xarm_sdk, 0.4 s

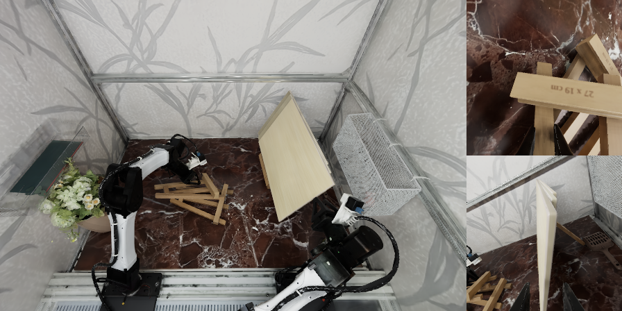R 195 -339 267, 99 7 -15, 1 -92 -40, 32. L 405 115 63, -3 -54 -84, -77 -53 37, 18. Camera -119 -57 880, 64 0 -77, 0 -100 0
right.set_servo_cartesian([194.7, -339.2, 266.9, -111.0, -64.8, -66.6])
right.set_gripper_position(287)
left.set_servo_cartesian([405.3, 114.7, 63.0, 156.4, -23.3, -45.7])
left.set_gripper_position(161)

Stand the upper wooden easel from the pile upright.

right.set_servo_cartesian([194.7, -339.1, 266.9, -111.0, -64.8, -66.6])
right.set_gripper_position(292)
left.set_servo_cartesian([387.3, 114.0, 104.1, 142.8, -15.0, -24.4])
left.set_gripper_position(29)
